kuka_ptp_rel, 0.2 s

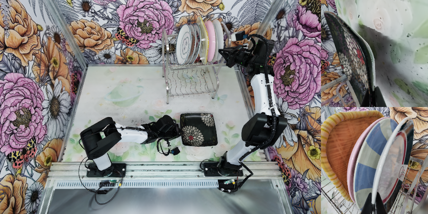R joints -12 98 97 -21 -52 -16, 483 -272 384, 72 66 -22, 67 -74 -3, 5. L joints -61 98 43 18 12 106, 183 -92 79, 20 -78 -59, -2 60 -80, 6. Camera -153 30 951, 50 -1 -87, -1 -100 1

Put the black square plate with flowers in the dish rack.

R: PTP_REL {A1 -0.02, A2 -0.17, A3 -0.19, A4 0.01, A5 -0.02, A6 -0.01}
R: GRIP(0.0)
L: PTP_REL {A1 0.07, A2 0.40, A3 0.24, A4 0.04, A5 0.28, A6 -0.01}
L: GRIP(0.0)
